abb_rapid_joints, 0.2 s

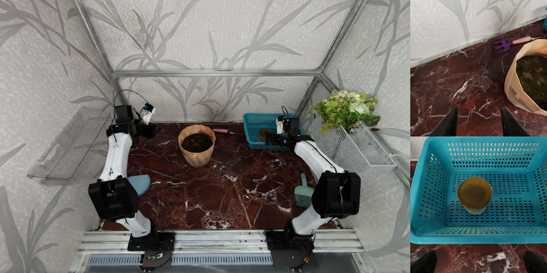R joints 0 94 73 -27 2 1, 453 -317 175, 68 -4 -73, -5 -100 1, 93. L joints 12 94 92 -43 29 26, 450 314 275, 70 -35 -62, -45 -90 1, 47. Camera -126 64 882, 64 0 -76, -1 -100 -1
T_ROB_R: MoveAbsJ [-0.3,93.9,73.4,-26.8,2.4,1.0], vmax, fine, tool0;
T_ROB_R: g_MoveTo 93.2;
T_ROB_L: MoveAbsJ [11.9,94.4,92.3,-43.4,29.0,25.6], vmax, fine, tool0;
T_ROB_L: g_MoveTo 46.5;

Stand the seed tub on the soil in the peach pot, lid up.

T_ROB_R: MoveAbsJ [-0.6,97.9,77.2,-24.0,0.6,-0.4], vmax, fine, tool0;
T_ROB_R: g_MoveTo 93.6;
T_ROB_L: g_MoveTo 46.4;
